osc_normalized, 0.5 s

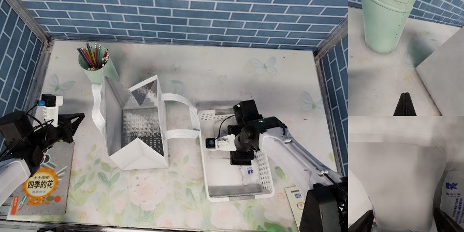R 322 -208 21, 1 6 -100, 100 6 1, 81. L 381 315 104, 72 -50 -48, -35 -86 38, 0. Camera 147 -1 796, 34 1 -94, 6 -100 1

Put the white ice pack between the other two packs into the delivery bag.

[-0.002, -0.002, -0.001, 0.000, 0.000, 0.000, -0.76, 0.002, 0.002, 0.000, 0.000, 0.000, 0.000, 1.00]
